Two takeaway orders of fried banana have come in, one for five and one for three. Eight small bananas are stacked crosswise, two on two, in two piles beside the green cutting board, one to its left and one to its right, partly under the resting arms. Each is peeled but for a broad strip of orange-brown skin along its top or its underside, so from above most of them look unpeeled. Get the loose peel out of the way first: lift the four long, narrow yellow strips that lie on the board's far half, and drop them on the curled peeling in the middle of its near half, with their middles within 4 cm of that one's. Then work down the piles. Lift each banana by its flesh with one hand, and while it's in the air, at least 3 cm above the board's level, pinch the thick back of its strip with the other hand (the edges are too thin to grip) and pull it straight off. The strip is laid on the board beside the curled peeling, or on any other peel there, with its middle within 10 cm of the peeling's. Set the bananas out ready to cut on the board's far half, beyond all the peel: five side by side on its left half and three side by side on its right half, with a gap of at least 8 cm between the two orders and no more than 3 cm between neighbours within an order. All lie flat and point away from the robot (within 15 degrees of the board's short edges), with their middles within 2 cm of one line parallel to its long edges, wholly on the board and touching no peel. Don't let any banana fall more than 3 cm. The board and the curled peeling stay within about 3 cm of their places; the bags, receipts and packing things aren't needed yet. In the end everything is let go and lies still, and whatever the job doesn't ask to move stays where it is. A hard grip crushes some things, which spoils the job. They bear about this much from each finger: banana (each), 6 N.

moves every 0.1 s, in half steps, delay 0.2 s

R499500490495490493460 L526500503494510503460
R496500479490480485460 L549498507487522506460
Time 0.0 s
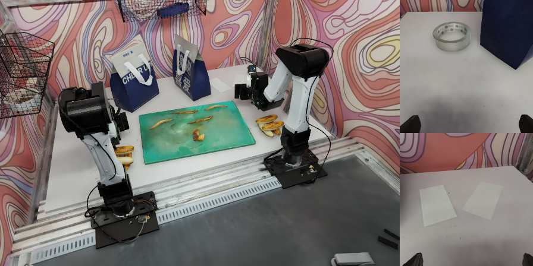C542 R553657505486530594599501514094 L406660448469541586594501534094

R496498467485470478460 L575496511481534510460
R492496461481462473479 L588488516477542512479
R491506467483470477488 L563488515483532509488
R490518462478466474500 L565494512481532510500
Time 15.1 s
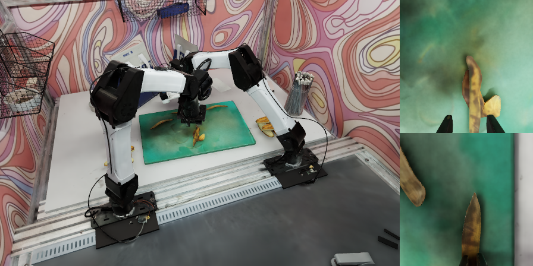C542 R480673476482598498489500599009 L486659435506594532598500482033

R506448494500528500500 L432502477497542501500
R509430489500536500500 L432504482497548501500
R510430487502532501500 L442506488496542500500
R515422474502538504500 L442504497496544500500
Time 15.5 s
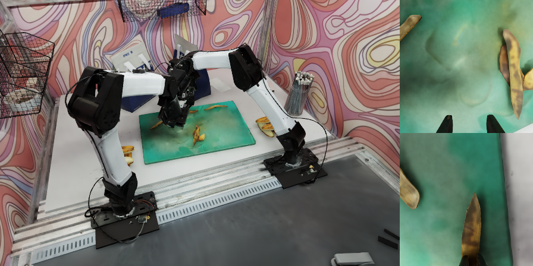C542 R481673476483599499500501600009 L474657432509595531595501469033

R520414461504542505500 L442504501496550500500
R517418466506534506500 L454508496494542499500
R514426460508538509500 L455506506494546499500
R520442454508544509500 L458504517492550498500
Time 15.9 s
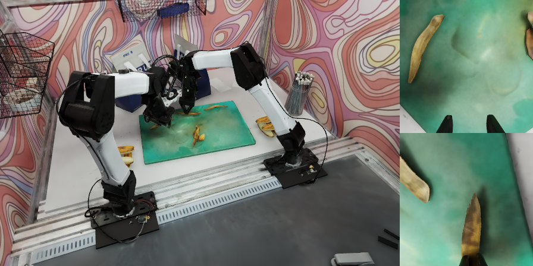C542 R484669470487599499516503599009 L461656435512594531589503454033

R520452461507536508500 L469502517493542496500
R512446463509538512500 L470502536495542497500
R509446464511540513500 L474504541493546496500
R515448467509536512500 L480506542492540493500
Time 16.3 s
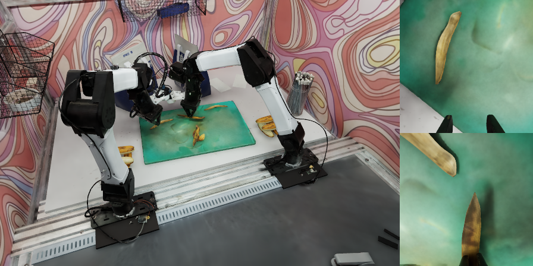C542 R487668462488599501532503595009 L454655438516595528579505439033

R514448460509538512500 L475506551492538493500
R514450460509542512500 L482506552492542493500
R517452463510538510500 L486506548492538493500
R519452455510542510500 L495510525492526493500
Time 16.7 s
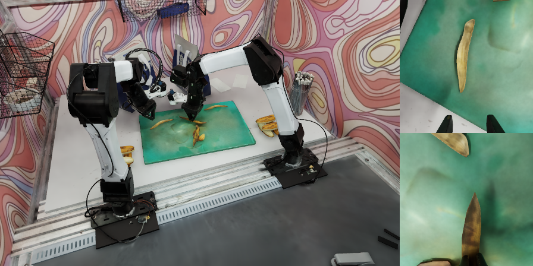C542 R492668452490599504549501587009 L447654450520595525565506425033

R520454454510546510500 L506514497491516492500
R518456464508540509500 L512516486489510491500
R514460471507538511500 L513514489490506490500
R512466479509536512500 L511514493492504491500
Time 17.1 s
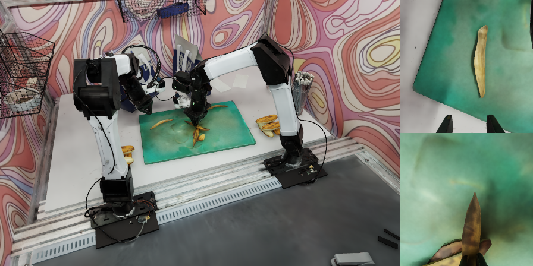C542 R495667443491599507563500577009 L446654452521595522559506420033

R516470477508534509500 L512514495492502491500
R509466480508530509500 L508512498493500492500
R502468492507526511500 L505508499494500494500
R502474501507524511500
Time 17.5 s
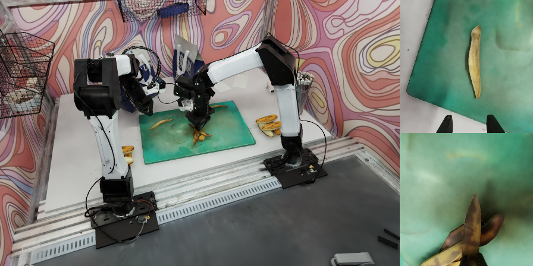C542 R497668438493599509573499568009 L447655452524595519558502419033

R502478504508522509500
R502478504508520509500
R501478503508518509500
R501480503508516509500
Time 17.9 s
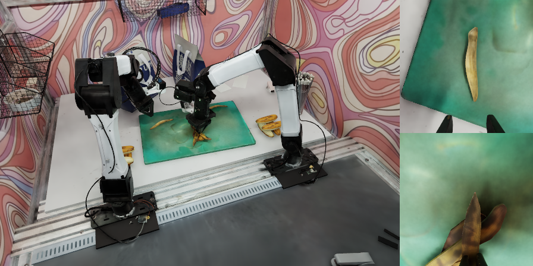C542 R498670437493599510579499561009 L448655452526595519558500419033

R501478503508512507500
R503476502508508507500
R503474502506506506500
R505474503506504506500
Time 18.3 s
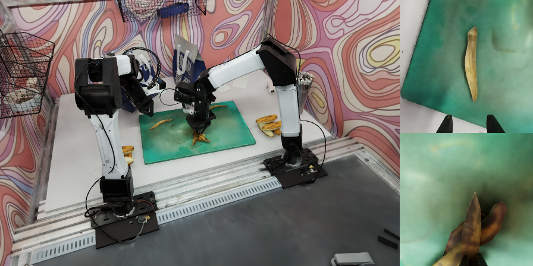C542 R498670437492599512582499557009 L448655452526595519558500419033

R505474503504502505500
R505474503504502505500
R502476504504502505500
R502480504
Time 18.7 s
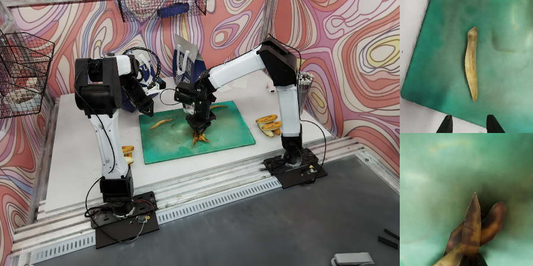C542 R498669437491599513583500555009 L448655452526595519558500419033

R502486504
R503496502
hold
hold
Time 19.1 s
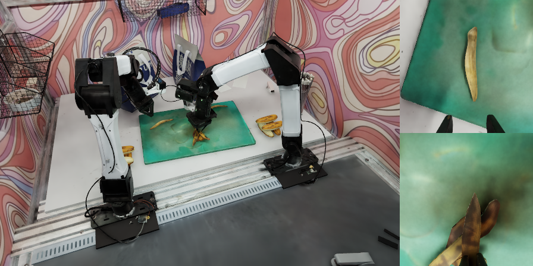C542 R498667437490598514584501555009 L448655452526595519558500419033

hold
hold
R500500500500500500525 L515522511
R500500500500500500525 L530546520
R500500500500500500516 L529544517
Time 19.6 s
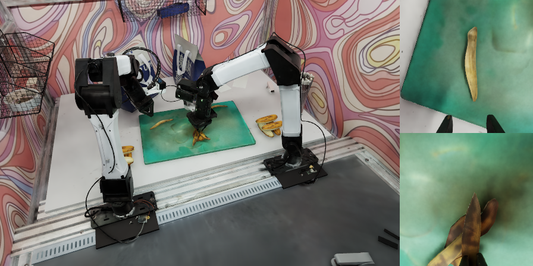C542 R498667437490598514584500555018 L448656452526595518558500419033

R500484500 L539554520
R500468500 L544562521
R497458501 L545568522
R492446502 L534570513
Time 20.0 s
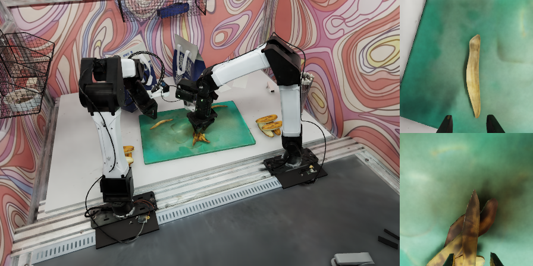C542 R499667437492599514584499555034 L452662456526595518558500418033

R491442504 L519564507
R502456517502488504500 L510540503
R511470534503476506500 L506524501
R519480550504462509500 L506512501
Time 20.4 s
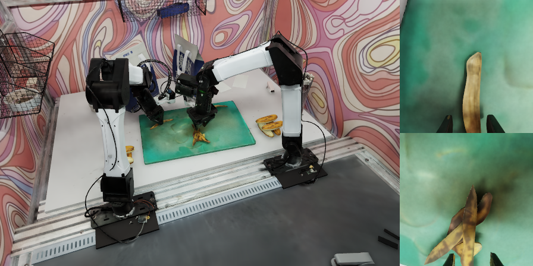C542 R499661437490599514583500555034 L455672457526595517558499419033

R524486562503454511500 L506510497
R520490562504446514500 L507510492
R512490560504440516500 L507510492
R507490560504438516500 L507508492
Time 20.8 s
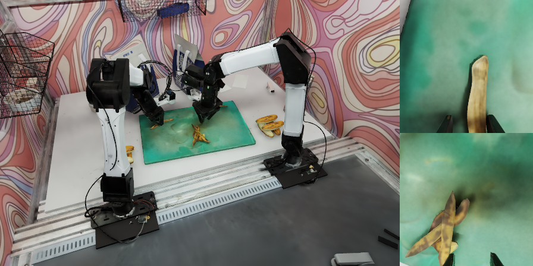C542 R505658446487598514574500567034 L455673458525595519558501419033

R507488560506436517500 L505504496
R505486559505434519500 L505504496500500500477
R508486558505434519500 L503504495500500500477
R508486558505434519500 L501478494499490502487
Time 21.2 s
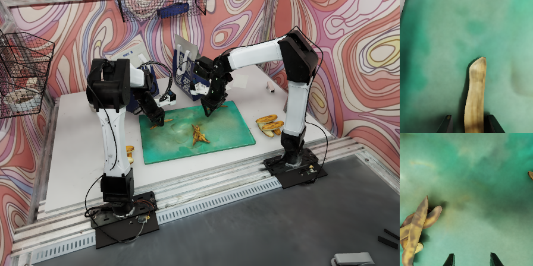C542 R510658458479597511553502585034 L456673458525595519559501419020

R506484557506434522500 L501450491497480501495
R503484559506432522500 L515430486498466499495
R500486560506432522500 L528408484503456499495
R500492556503436518500 L550416478505454499505
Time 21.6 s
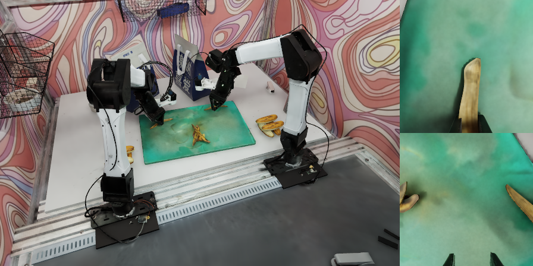C542 R515656466471595507533503594034 L457672456523596518564499423016

R503498548500438516500 L563438471505452499500
R500500532499448513500 L552468470503458499500
R501498531498450515500 L551482472501456498500
R504498530498452515500 L554478478505454499500
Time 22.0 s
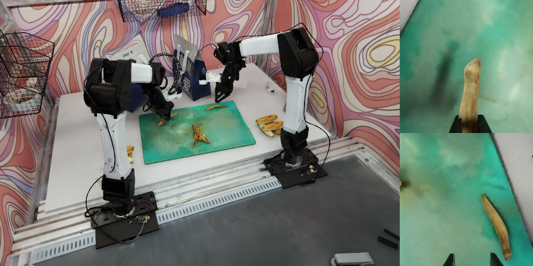C542 R518655477464593502506500600034 L469664449518596521578499438015

R504498533496456514500 L552470486510456499500
R509500533496456514500 L562466485513456498500
R508502530495456513500 L562466485514454496500
R507502525495458513500 L555470485511456497500
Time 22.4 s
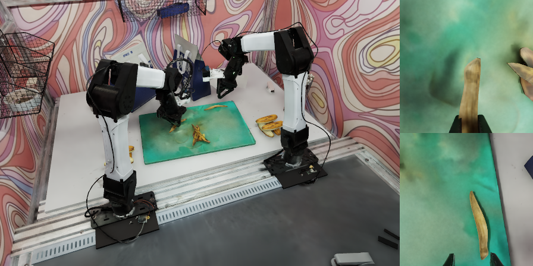C542 R521654484462592497488498599034 L479665443514596523587499452015

R500504512493470512500 L551472488511456497500
R496506495492480509500 L542474492511458497500
R491506488492486509500 L537474496511460497500
R489504491492492509500 L531476499509466496500
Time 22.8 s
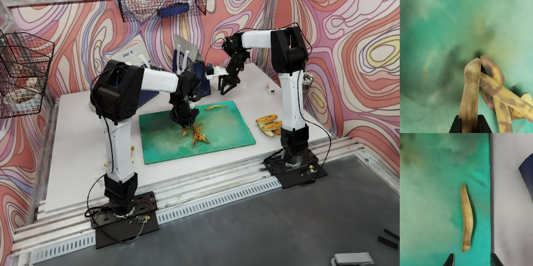C542 R522654487461592493477497597034 L488665438510596525594500465015

R490504494492494509500 L519476507508472498500
R490504494491494508500 L511484513508476498500
R490506497492496507500 L509492517507480500500
R496506500495498504500 L509498517507482500500
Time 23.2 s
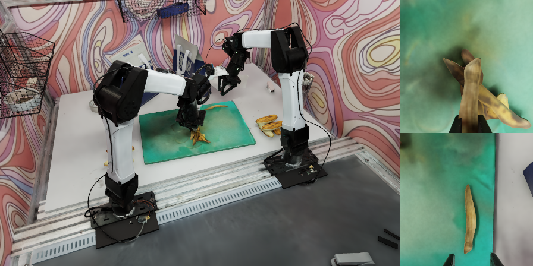C542 R521654486459591490473498596034 L493664435507596527598499478015

L509500517507484500500
L511500518509484501500
L511500518509484501500
L509502517507486500500
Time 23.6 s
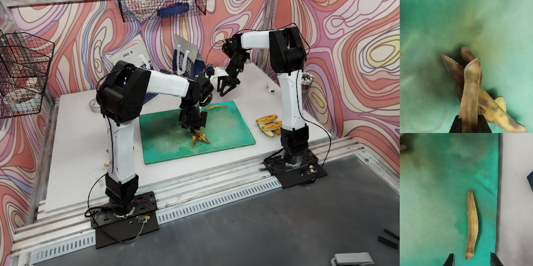C542 R521654486457590488473500596034 L494666435505596527599500484015

L504496516507490500500
L501490519507494500500
L501488519507496500500
L500488516507498500500
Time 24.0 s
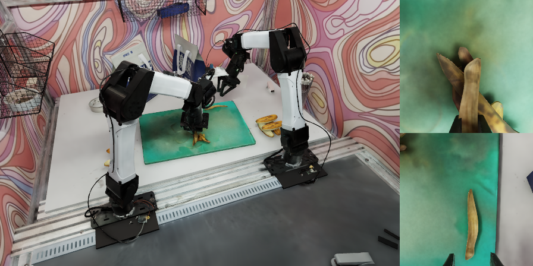C542 R521654486457590488473500596034 L495668435504596528599500488015

L500490516507498500500
L500490516506498501500
L500490512
L501492510
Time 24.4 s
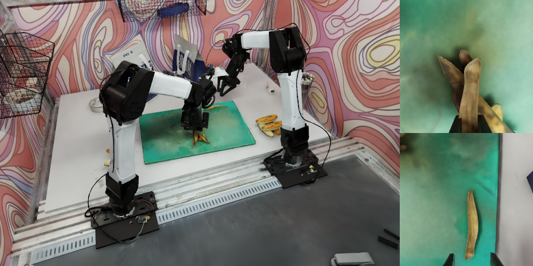C542 R521654486457590488473500596034 L495667436503595530599500489015

L500494507
L501496503
hold
hold
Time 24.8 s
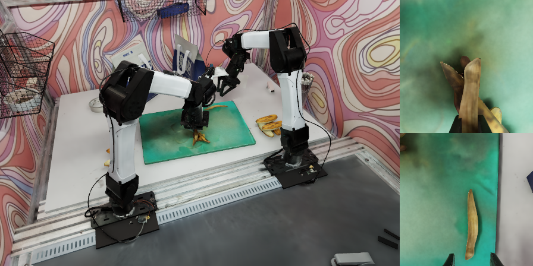C542 R521654486457590488473500596034 L495666437503595531599500489015

hold
hold
hold
R490524501500502500500 L499502497500500500519
R481550501500506500500 L500502500500500500519
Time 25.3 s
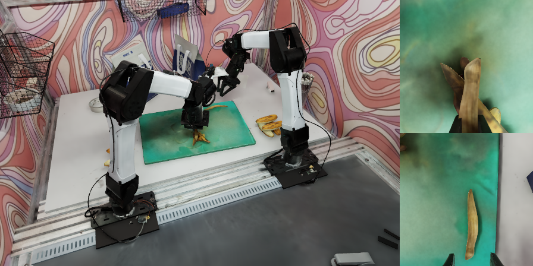C542 R521654486457590488473500596034 L495666437503595531599500489015

R473576498500508500500 L500482500500500500512
R469592498498508499500 L498464499
R467578502 L500460500
R474570506 L499456497
